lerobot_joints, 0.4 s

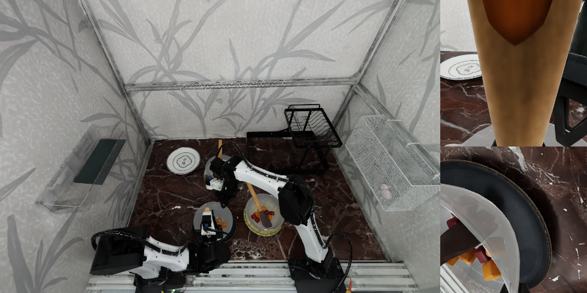R joints 47 124 107 -73 -20 -2, 241 43 91, -25 24 -94, 72 -60 -35, 6. L joints -85 79 18 30 -84 -33, 184 101 141, 100 0 -6, 0 -100 2, 17. Camera -132 36 904, 67 1 -75, -3 -100 -4
{"right_j1.pos": 47.4, "right_j2.pos": 124.2, "right_j3.pos": 107.0, "right_j4.pos": -73.0, "right_j5.pos": -20.3, "right_j6.pos": -2.4, "right_grip.pos": 7, "left_j1.pos": -85.2, "left_j2.pos": 79.4, "left_j3.pos": 17.6, "left_j4.pos": 30.0, "left_j5.pos": -84.2, "left_j6.pos": -33.1, "left_grip.pos": 18}

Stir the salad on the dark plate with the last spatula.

{"right_j1.pos": 47.3, "right_j2.pos": 124.2, "right_j3.pos": 107.0, "right_j4.pos": -72.9, "right_j5.pos": -20.3, "right_j6.pos": -2.6, "right_grip.pos": 2, "left_j1.pos": -88.8, "left_j2.pos": 72.1, "left_j3.pos": 12.9, "left_j4.pos": 33.8, "left_j5.pos": -82.2, "left_j6.pos": -13.4, "left_grip.pos": 0}
